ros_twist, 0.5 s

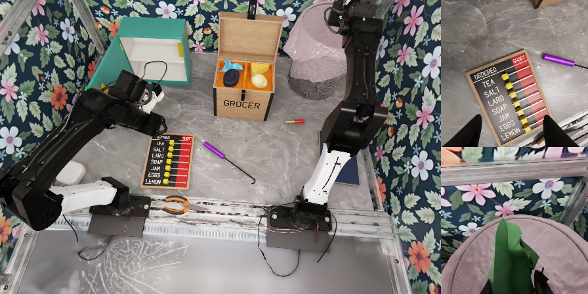R 573 -380 369, 91 -13 -40, -14 -99 0, 33. L 214 184 191, 33 -27 -90, -38 -92 14, 62. Camera -197 -49 878, 46 3 -89, 7 -100 0

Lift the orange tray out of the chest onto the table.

right_twist: {linear: {x: -0.001, y: 0.001, z: 0.001}, angular: {x: 0.00, y: 0.01, z: -0.01}}
right_gripper: {position: 0.094}
left_twist: {linear: {x: 0.000, y: 0.000, z: 0.000}, angular: {x: 0.00, y: 0.00, z: 0.00}}
left_gripper: {position: 0.062}
